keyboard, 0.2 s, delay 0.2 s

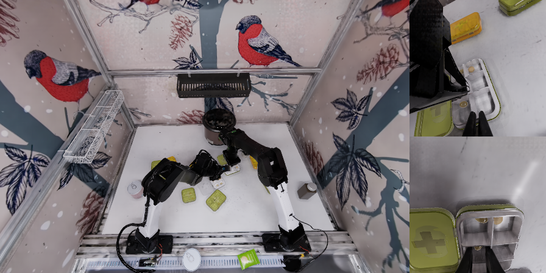R 141 862 510, 2 100 -7, 36 -7 -93, 13. L 101 858 473, 80 51 32, 9 43 -90, 2. Camera 887, -1 76 65, 100 1 0

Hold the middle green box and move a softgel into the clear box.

L> x1
